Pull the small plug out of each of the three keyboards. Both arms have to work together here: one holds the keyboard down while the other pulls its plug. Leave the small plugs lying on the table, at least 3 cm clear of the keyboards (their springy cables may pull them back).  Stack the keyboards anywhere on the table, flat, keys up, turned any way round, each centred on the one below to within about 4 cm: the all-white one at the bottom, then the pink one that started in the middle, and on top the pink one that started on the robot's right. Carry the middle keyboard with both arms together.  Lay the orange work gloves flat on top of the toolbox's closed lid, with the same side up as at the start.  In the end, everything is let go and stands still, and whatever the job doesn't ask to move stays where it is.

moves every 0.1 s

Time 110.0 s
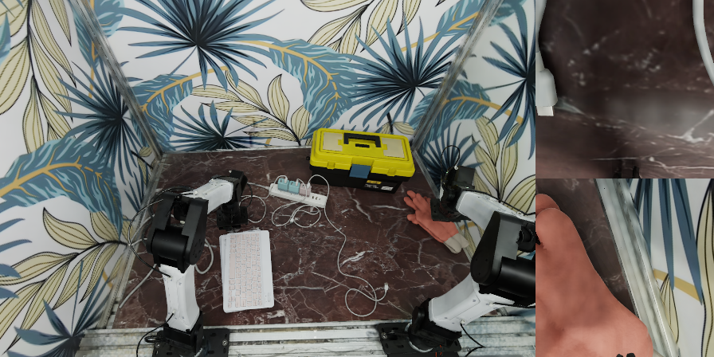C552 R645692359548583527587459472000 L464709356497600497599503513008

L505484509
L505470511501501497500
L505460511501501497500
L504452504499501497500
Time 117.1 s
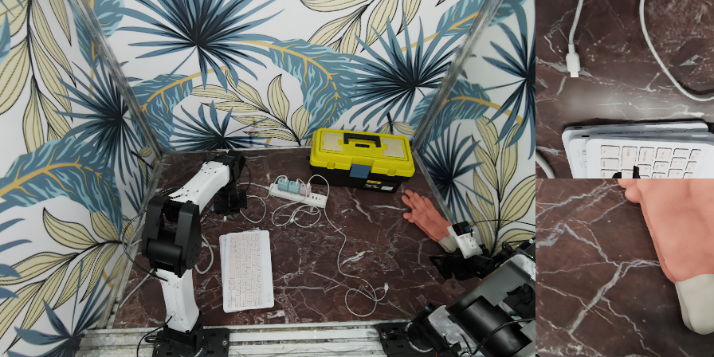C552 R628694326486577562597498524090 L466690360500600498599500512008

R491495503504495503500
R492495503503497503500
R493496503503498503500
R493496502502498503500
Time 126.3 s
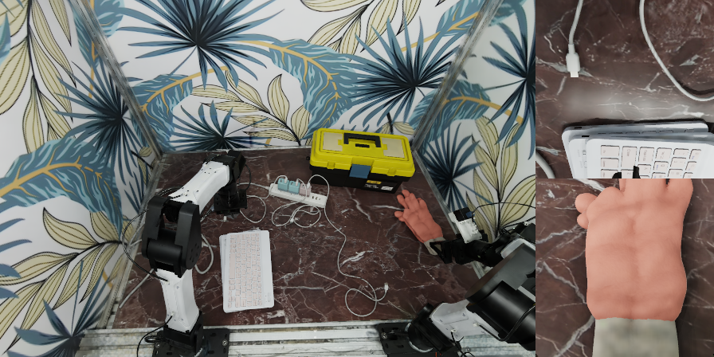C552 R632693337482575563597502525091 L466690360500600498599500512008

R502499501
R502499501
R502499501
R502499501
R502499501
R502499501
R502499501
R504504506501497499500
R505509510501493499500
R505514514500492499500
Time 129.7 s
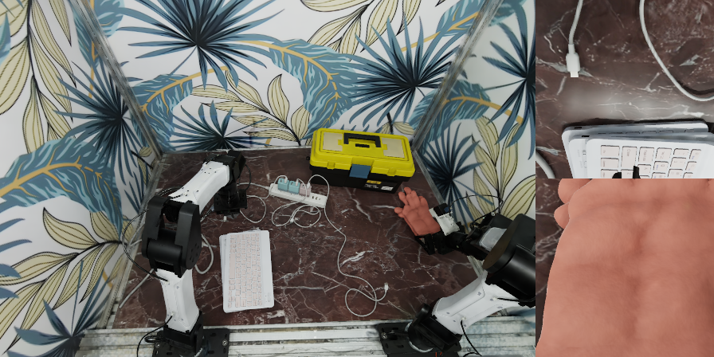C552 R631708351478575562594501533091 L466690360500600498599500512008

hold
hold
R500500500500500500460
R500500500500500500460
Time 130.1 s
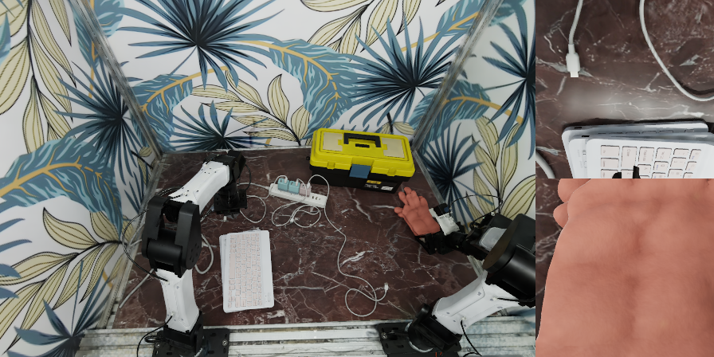C552 R631708351478575562594501533088 L466690360500600498599500512008

R500500500500500500460
R500500500500500500460
R500500500500500500460
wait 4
R499497496
R498494492
R495483481
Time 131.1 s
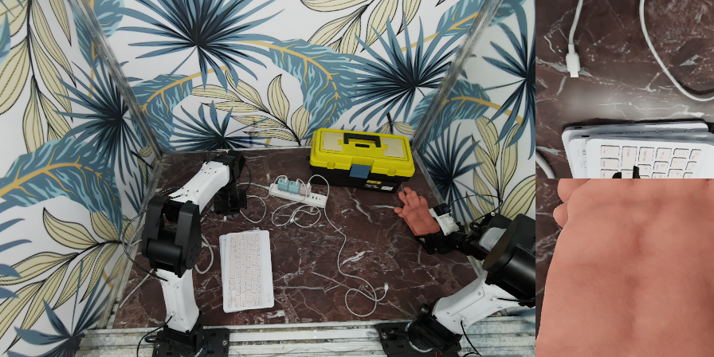C552 R630708350478576562594501533088 L466690360500600498599500512008

R492473470
R492456465
R492444466
R490437472502497501490
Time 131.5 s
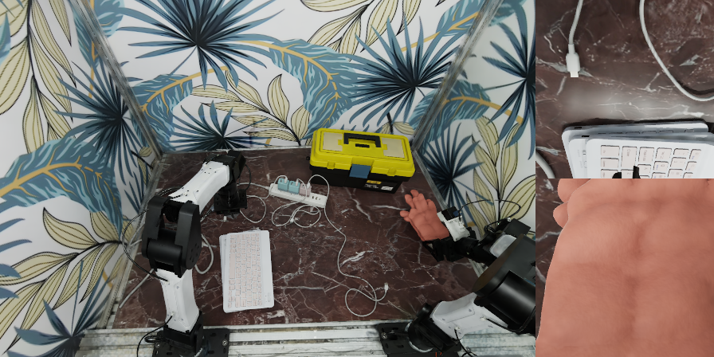C552 R629697340481577561595499531088 L466690360500600498599500512008

R489432479502497502490
R490428486502497503490
R488428488501497504490
R488428490501497504490
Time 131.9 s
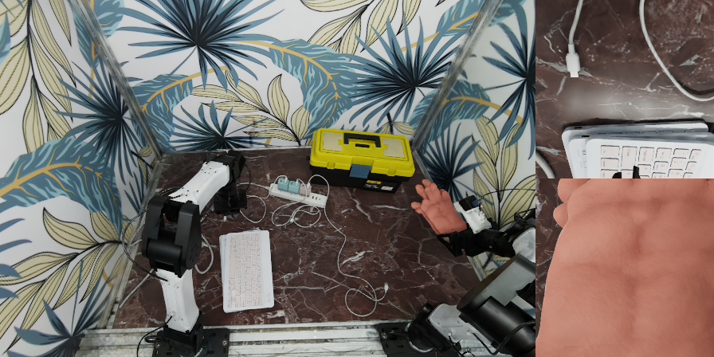C552 R630676337481577561595497532088 L466690360500600498599500512008

R487428490501498505490
R487438491501498505490
R486448491501498505490
R486468492501498505490
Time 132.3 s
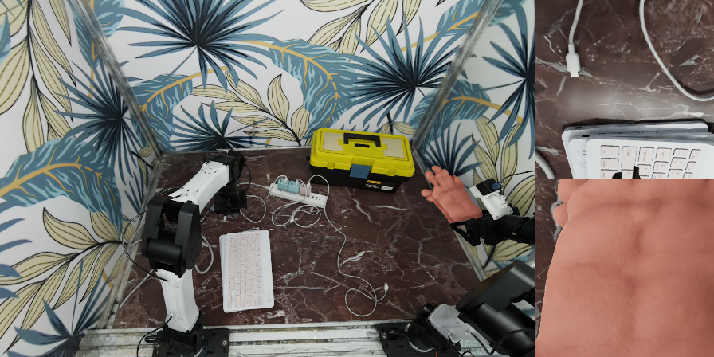C552 R630659336480577561594498533088 L466690360500600498599500512008

R488481493501499504490
R491489495502499504490
R494489497503499502490
R496489499504499501490
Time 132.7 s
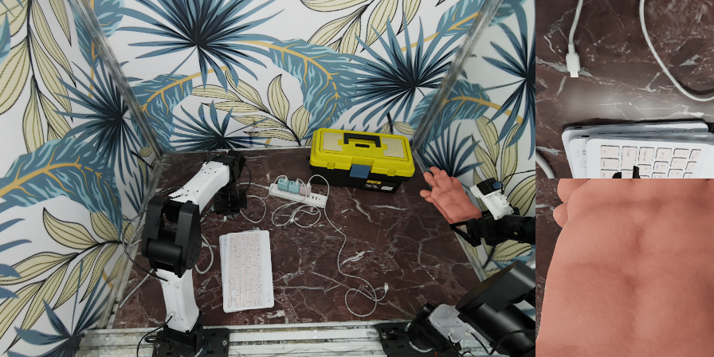C552 R628658335478578559594502533088 L466690360500600498599500512008

R497488500504499500490
R498489501504500500490
R498490501504500499490
R499493500
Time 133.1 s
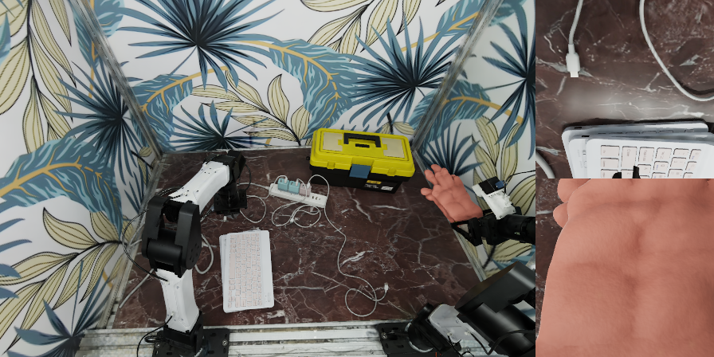C552 R627656335477576561594502534088 L466690360500600498599500512008

R499495500
hold
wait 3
R496497508500499500490
R492494515500498500490
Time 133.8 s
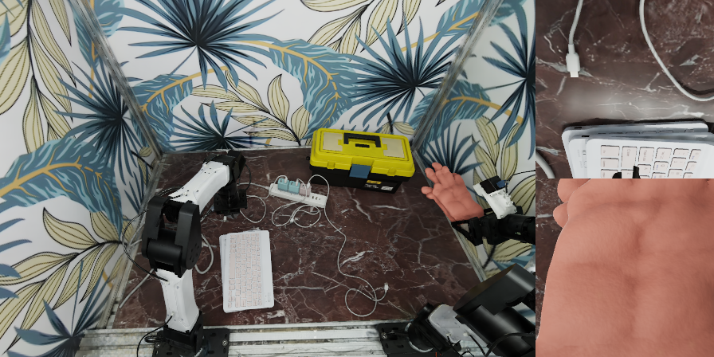C552 R626655336477575562594501534088 L466690360500600498599500512008

R486492527500496500490
R483492535499496500490
R483494540498497500490
R487499541497499500490
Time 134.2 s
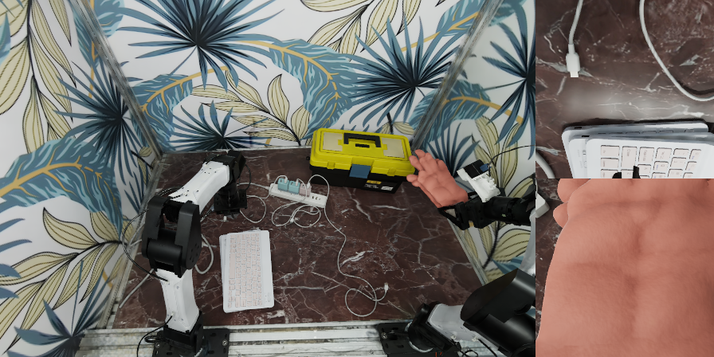C552 R618650346471573561590500543088 L466690360500600498599500512008

R489502542497500499490
R489503543497500499490
R489503545498500498490
R489503546499500498490
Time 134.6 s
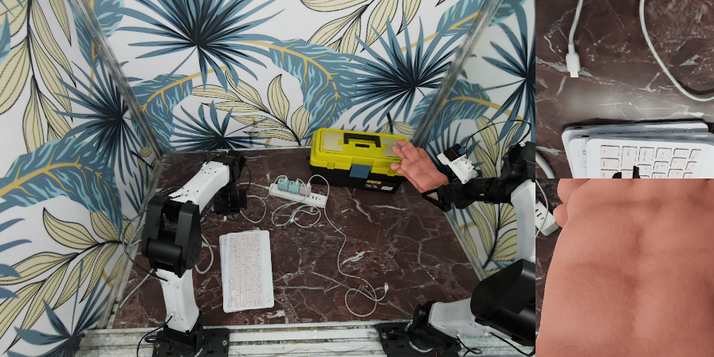C552 R610649357466574558587502549088 L466690360500600498599500512008

R489504546499500497490
R489505547499500497490
R488506548500500497490
R488507548500499497490
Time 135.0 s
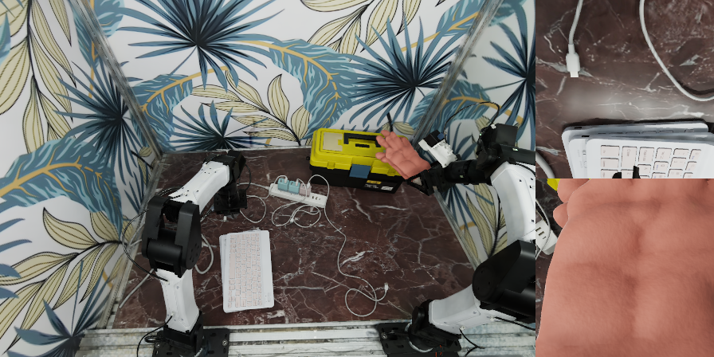C552 R603649370463574555585503553088 L466690360500600498599500512008

R487508548500499497490
R486508549500499497490
R485510548500499497490
R485512548500499497490
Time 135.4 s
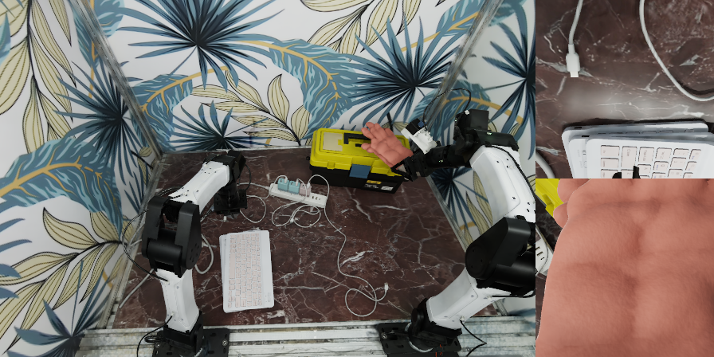C552 R596650383460575553581503558088 L466690360500600498599500512008

R485514548501498497490
R484515548501498497490
R484519547501499497490
R483521547501500497490
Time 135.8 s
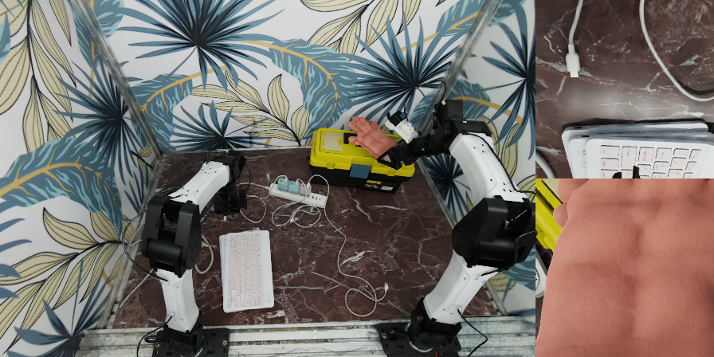C552 R590653395457575551578503562088 L466690360500600498599500512008

R488519537500502497490
R493517530501503497490
R497516524501503496490
R500517520502503496490
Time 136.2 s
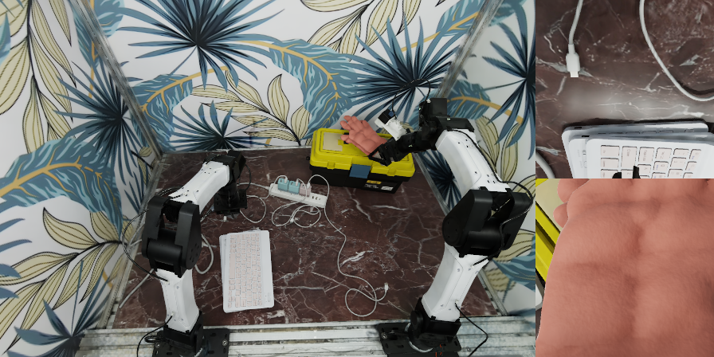C552 R586656401457575550578503563088 L466690360500600498599500512008

R501521517502503497490
R502522514501503497490
R502524511500503497490
R502519510500503497514
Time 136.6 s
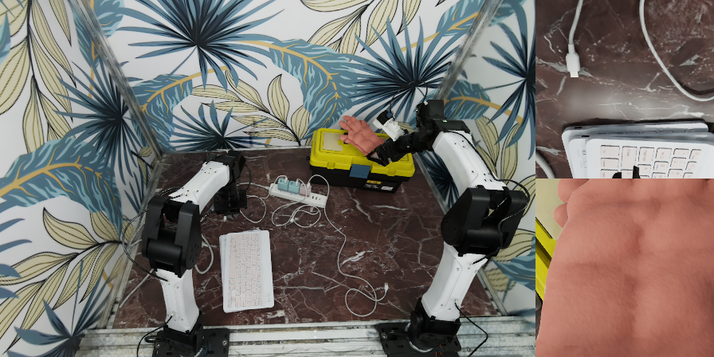C552 R586659403457575551578502562088 L466690360500600498599500512008

R501517510500502497505
R501515509500502497505
R501515508499502497500
R501516507499502497500
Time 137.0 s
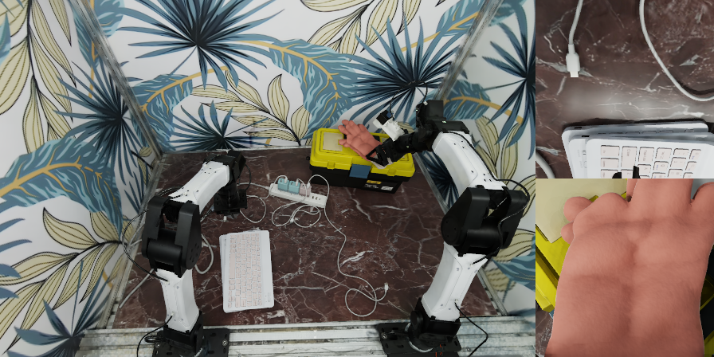C552 R586659404458574552578501562091 L466690360500600498599500512008

R501516506498502497500
R504511502498502498500
R507505496497502499500
R514488486
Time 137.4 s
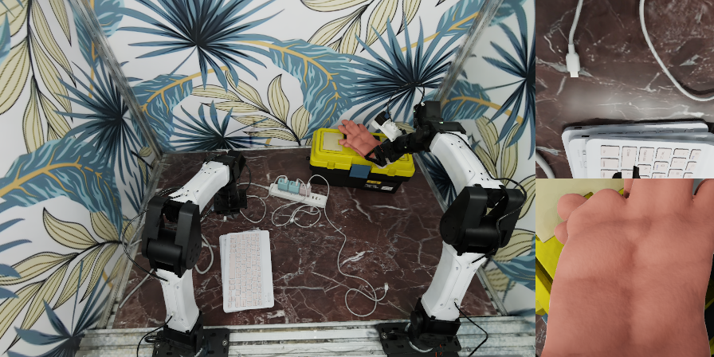C552 R586660404459575552579500562091 L466690360500600498599500512008

R519475478
R521464474
R521452473
R516445471504499500500
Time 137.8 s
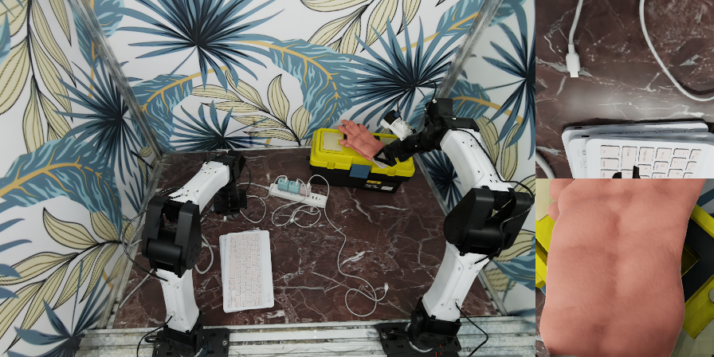C552 R593656400461577550581502559091 L466690360500600498599500512008

R512445469504498500500
R507459474502497500500
R503472481
R500484485
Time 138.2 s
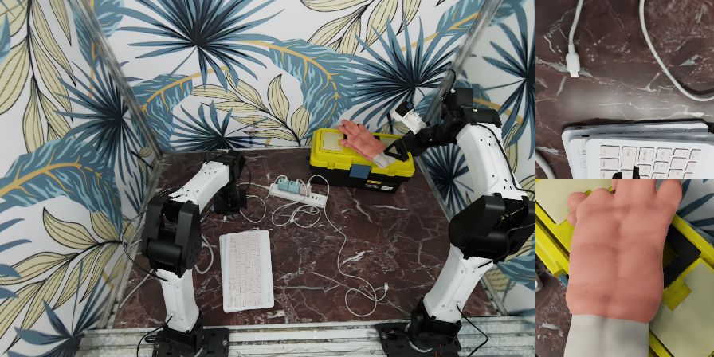C552 R595646396461576552580500560091 L466690360500600498599500512008

R499489487
R500489490
R500488491
R500488493
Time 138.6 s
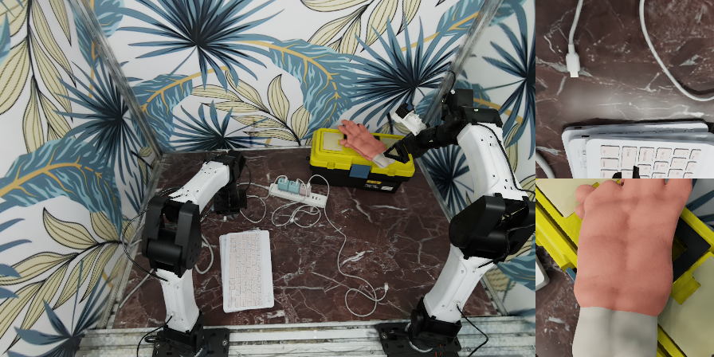C552 R595647394460577550579502561091 L466690360500600498599500512008

R500487495
R500488497503500500500
R500493499
hold
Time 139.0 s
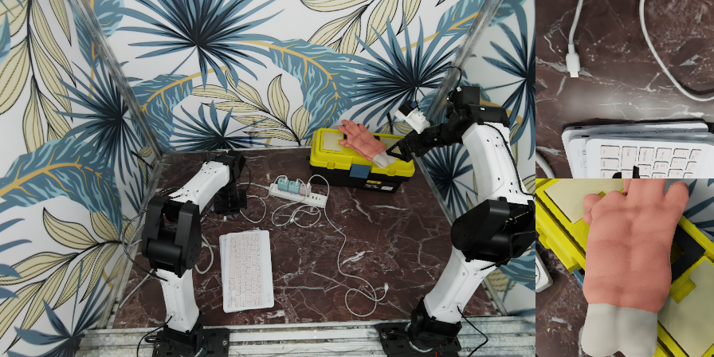C552 R595643393460575552579500561091 L466690360500600498599500512008

R501503501
R501504502
R501504502
R501504502
R501504502
R501504502
R501504502
R501504502
R501504501
R501504501
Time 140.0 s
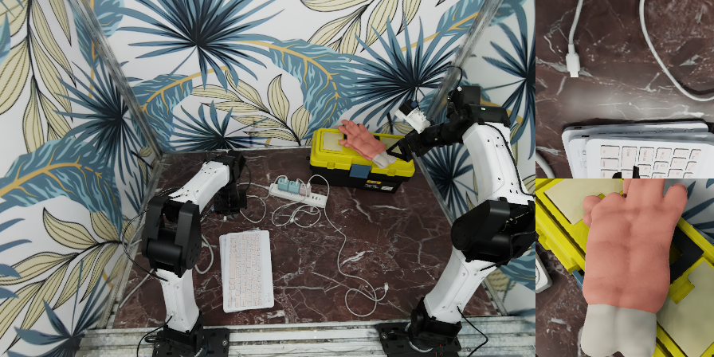C552 R595643393460575552579500561091 L466690360500600498599500512008

R500504501
R500503501
R500503501
R500503500
R500503500
R500502500
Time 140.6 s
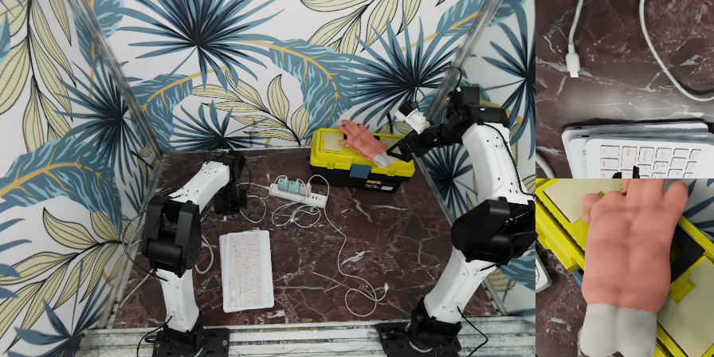C552 R595643393460575552579500561091 L466690360500600498599500512008

hold
hold
hold
hold
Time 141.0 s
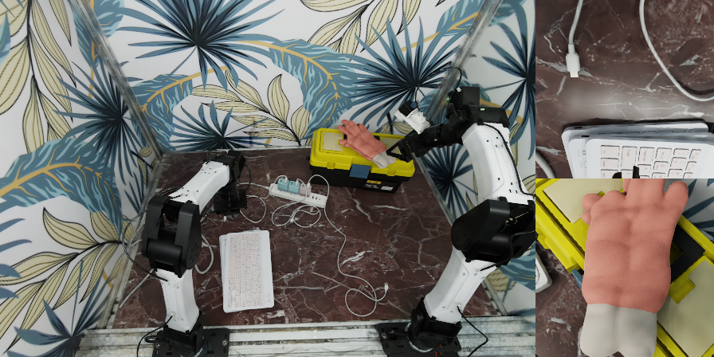C552 R595643393460575552579500561091 L466690360500600498599500512008

done
